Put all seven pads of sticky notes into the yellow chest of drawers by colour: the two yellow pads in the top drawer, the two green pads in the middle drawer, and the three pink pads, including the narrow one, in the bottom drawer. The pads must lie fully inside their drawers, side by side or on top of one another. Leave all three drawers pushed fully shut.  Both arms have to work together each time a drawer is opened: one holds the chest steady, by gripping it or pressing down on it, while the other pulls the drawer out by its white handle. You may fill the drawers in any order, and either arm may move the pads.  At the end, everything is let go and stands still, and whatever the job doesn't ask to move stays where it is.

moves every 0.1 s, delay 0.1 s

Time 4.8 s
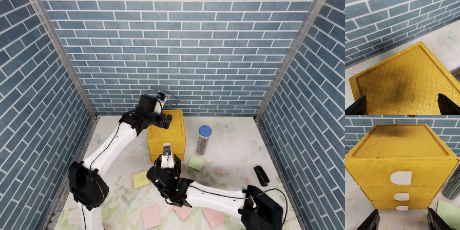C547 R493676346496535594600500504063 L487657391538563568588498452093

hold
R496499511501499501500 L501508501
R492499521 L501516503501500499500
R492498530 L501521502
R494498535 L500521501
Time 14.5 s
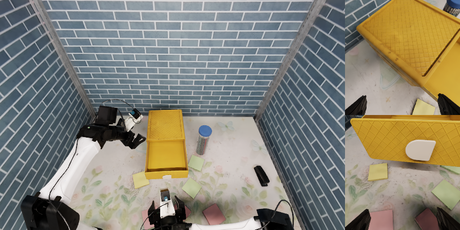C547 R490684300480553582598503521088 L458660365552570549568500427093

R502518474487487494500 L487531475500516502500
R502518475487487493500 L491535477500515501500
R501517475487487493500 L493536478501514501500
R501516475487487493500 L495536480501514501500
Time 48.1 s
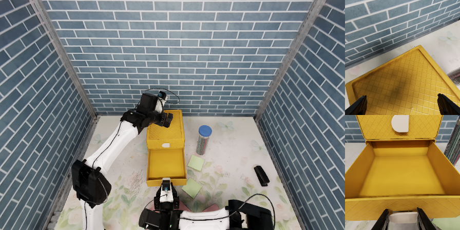C547 R492693320498531595600501502037 L489657393538563567588498452093

R501507500
R501507500 L500498499
R501507500 L500498499
R501506500498499499537 L500498499
R501506500498499499537 L500498499
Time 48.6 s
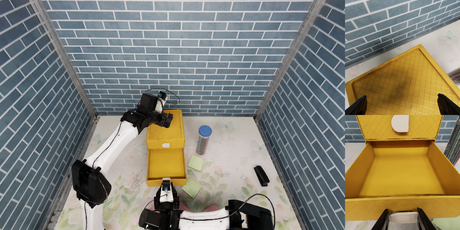C547 R492694320497533594600501503043 L488657393538564567588498452093

R501500502501500499523 L500498500
R498487505505502501500 L500498500
R497484506507503501500 L500497500
R498484505507503501500 L500498500
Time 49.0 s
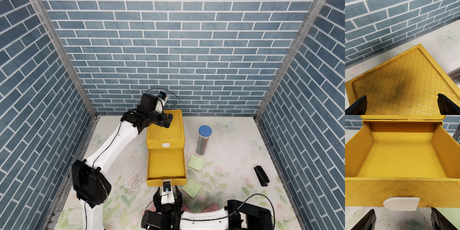C547 R493699318495540592600499506072 L488657393538564567588498452093

R500485500507504501500 L489496493
R505489494506504500500 L480495486502501499500
R506494489504502499500 L469495479
R506498485502500499500 L463491479504502498500
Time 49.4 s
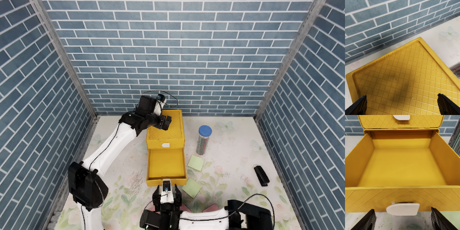C547 R493696319496536593600501504072 L485658388537566566588498452093

R504498484501499499500 L463490482504502497500
R505497490 L478493490504503498500
R508498485499496499500 L481498489503504498500
R510499480497492499500 L479502486502504498500
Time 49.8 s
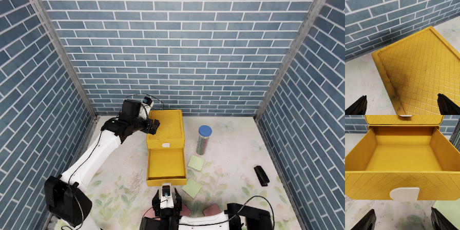C547 R492697314494537593600500506072 L473655382536563568589499454093

R510499478496491500500 L478505485500503498500
R514500481492485500500 L477499488502502498500
R517502485490481499500 L483496490502502498500
R525505490488476497506 L490500494501503499500
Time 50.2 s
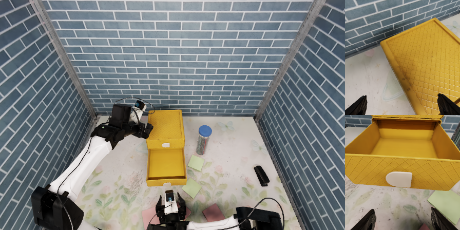C547 R497698309486541590599499515072 L464656377536563568589499454093

R524505495488474496506 L496501499501503499500
R525508503488472496516 L501504501500503499500
R526510507488470495513 L502506501500503499500
R525511507490471495510 L502504502
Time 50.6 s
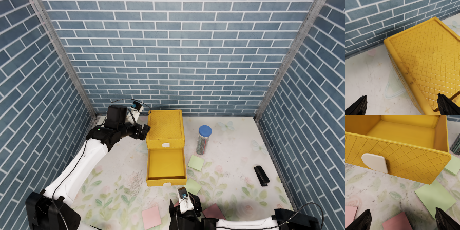C547 R509701309471553580594498535087 L462655375537563569588499453093

R523509505492471496500 L502502502
R519509503494472497500 L501500503
R518509502495473497500 L500500503
R515511501496473498500 L500501502
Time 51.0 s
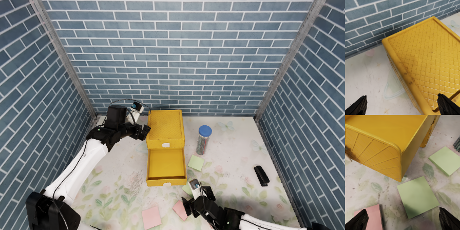C547 R522703314461562568586499551093 L463656375539562568588499452093

R512512499497473498500 L501502501
R505511494498477498500 L501503500
R500509493499478499500 L500503500
R498507494499481500500 L500503500
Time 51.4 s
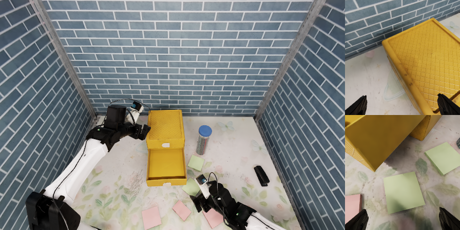C547 R529707317453566559578499563093 L463656376539562568587499451093

R502508496499484500500
R501508496499486500500
R498504495500488502500
R497503495500490502500
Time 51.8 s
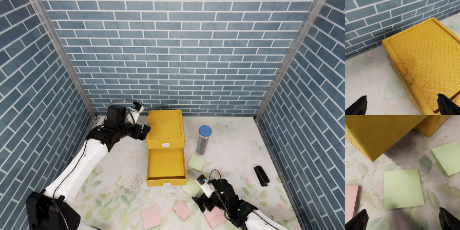C547 R532710318449569552571499571093 L463656376539562568587498451093

R498503497500492502500
R499504498500494502500
R501504499500494502500
R499502499501495502500
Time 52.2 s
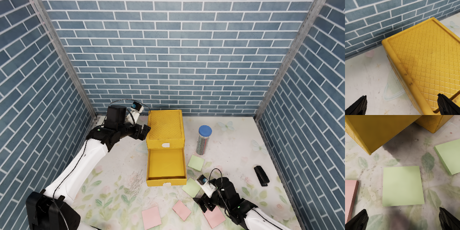C547 R533712318448570549568500574093 L463656376539562568587498451093

R498500498501495502500
R496499496501495503500
R496498497501496503500
R496498497501497503500
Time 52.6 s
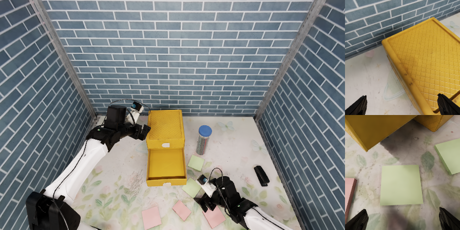C547 R533712319447570548566499575093 L463656376539562568587498451093

R496499497500497503500
R497499497500498502500
R498499498
hold
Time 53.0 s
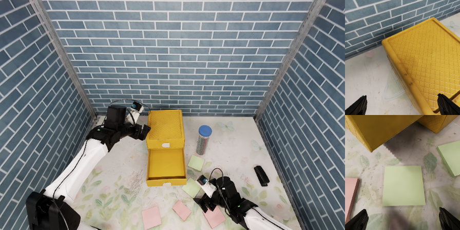C547 R532712318445569547565500576093 L463656376539562568587498451093

hold
hold
hold
hold
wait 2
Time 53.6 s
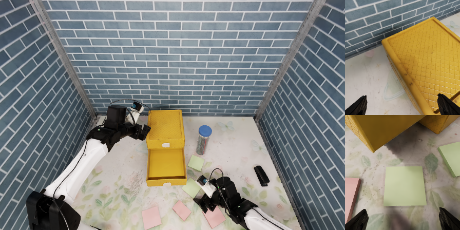C547 R532712318444569547565501576093 L463656376539562568587498451093

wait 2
R497503505501500500500
R493506509503500500500
R491511511
R490513512
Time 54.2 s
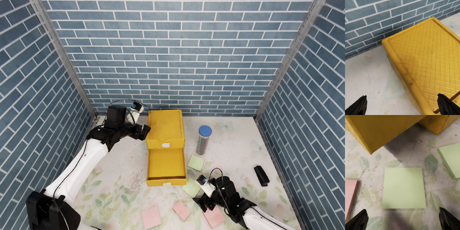C547 R532714319444569547565500576093 L463656376539562568587498451093

R492507510503501501500
R492505510503501501500
R492505509503502501500
R493508507
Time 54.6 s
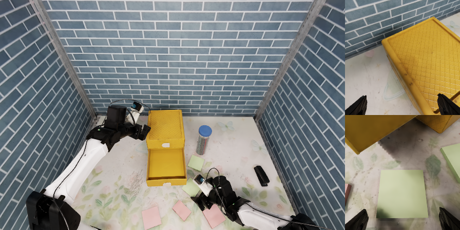C547 R530717321444568547564499577093 L463656376539562568587498451093

R494507506
R496506505
R496507504500502500500
R496509503
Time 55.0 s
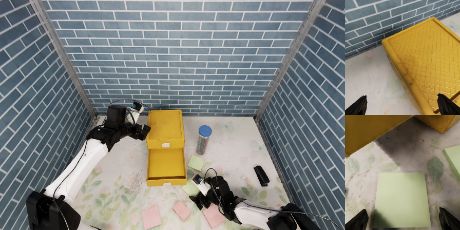C547 R528719323444568548564498577093 L463656376539562568587498451093

R497508502498501500500
R497505502
R498502502
R498502501
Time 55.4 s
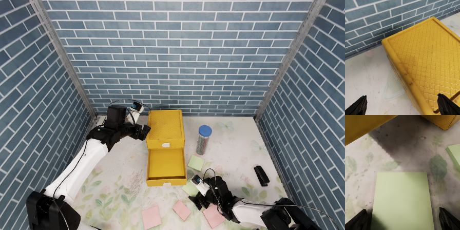C547 R528721323445568548564499577093 L463656376539562568587498451093

R498502501
R498502501
R499502501
hold
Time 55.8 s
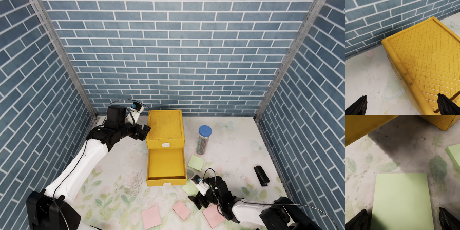C547 R527721323444568548565499576093 L463656376539562568587498451093

hold
hold
hold
hold
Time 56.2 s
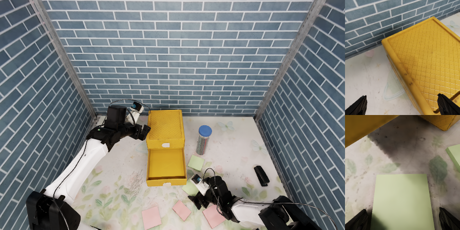C547 R527721323444568548565500576093 L463656376539562568587498451093

hold
R501501499500500499472
R501501499500500499472
R501501499500500499485
R501501500500500499491
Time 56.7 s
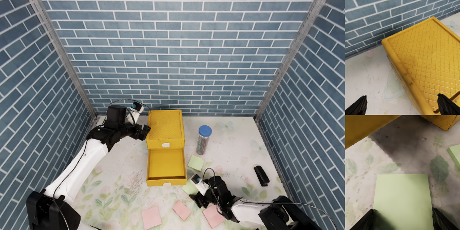C547 R527721323444568547565500576074 L463656376539562568587498451093

R501501500500500499491
R501501500500500499491
R505497494499500499490
R509493489497499499490
R513485485497499499490
R516478484
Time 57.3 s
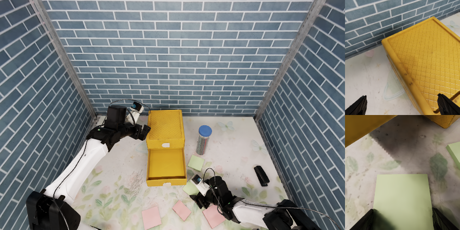C547 R528720322445570547565500576074 L463656376539562568587498451093

R514476487499499501490
R512478490500499502490
R506488492
R501492496
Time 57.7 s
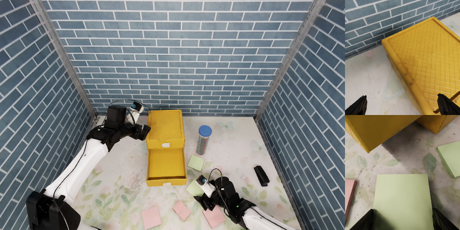C547 R532713318446569548566499575074 L463656376539562568587498451093

R498494499500498502490
R497492502501498503490
R496490504502498504490
R495488505503498504490
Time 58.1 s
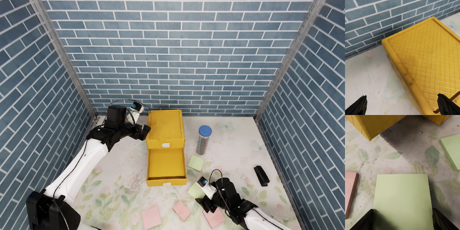C547 R534714316447572545565500576074 L463656376539562568587498451093

R495489506503499504490
R496491504503499503490
R497494503502500502490
R498496502
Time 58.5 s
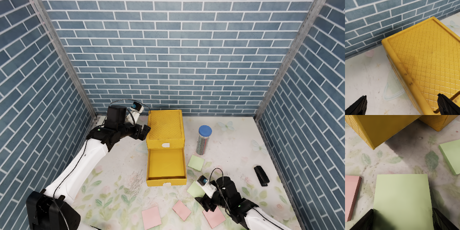C547 R533712317445570545564501576074 L463656376539562568587498451093

R499497502
R499498502
hold
hold
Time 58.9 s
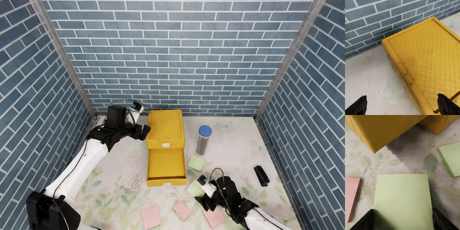C547 R532711318444569546564501577074 L463656376539562568587498451093

hold
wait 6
R509503490495504496490
R518505480491507493490
R524496473489512491490
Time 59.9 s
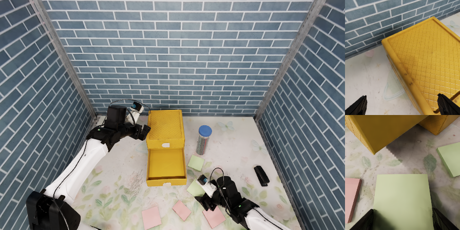C547 R533711318445569547565501576074 L463656376539562568587498451093

R526490469488514490490
R523476471489517490490
R522467474490520490490
R513457483492522492490
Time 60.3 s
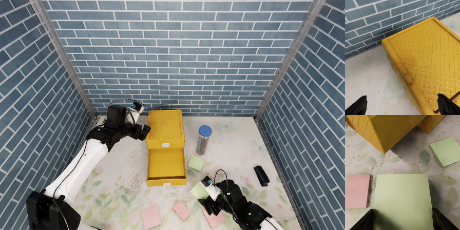C547 R535700311451572550572501569074 L463656376539562568587498451093

R507452492495524494490
R495454505497526496490
R486458514498527497490
R481474521498525497490
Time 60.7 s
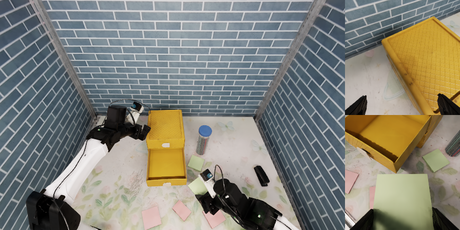C547 R530679309459572555582503558074 L463656376539562568587498451093

R480484523499523498490
R481492523499521498490
R486494518500516499490
R483497520501515499490
